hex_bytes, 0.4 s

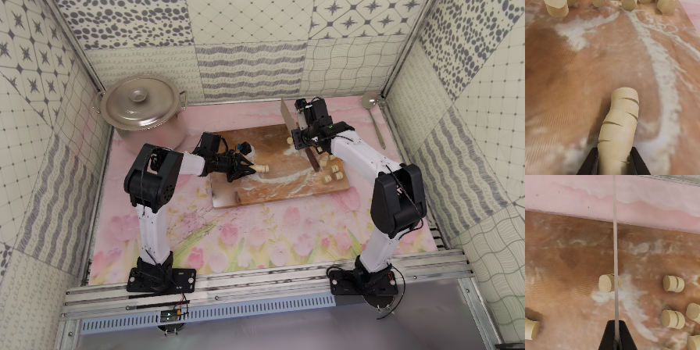R 145 794 624, -20 77 60, 95 -1 33, 3. L -21 910 565, 86 48 17, 21 -4 -98, 23. Camera 944, 2 86 51, 100 -2 0

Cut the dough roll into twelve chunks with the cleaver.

7F48D98577A57FB87AFFF800800800800800800C0C
